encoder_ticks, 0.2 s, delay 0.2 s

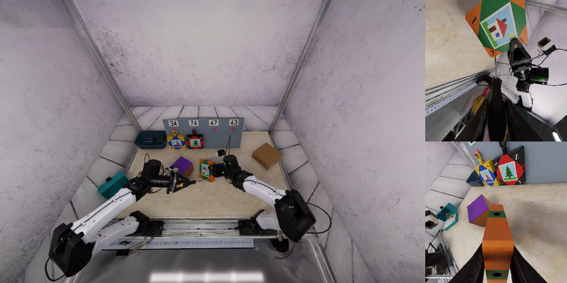R joints 34 73 37 3 -15 27, 292 -62 161, 54 66 -52, 43 -75 -50, 30. L joints -27 53 34 -19 49 -82, 173 73 207, 11 -91 -40, 42 -33 85, 25. Camera -142 -67 893, 66 0 -75, 0 -100 0
2431,2883,2471,2078,1875,2354,30,1738,2656,2437,1835,2606,1113,25

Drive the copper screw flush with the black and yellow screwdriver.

2431,2883,2471,2078,1875,2354,0,1737,2660,2436,1833,2604,1112,0
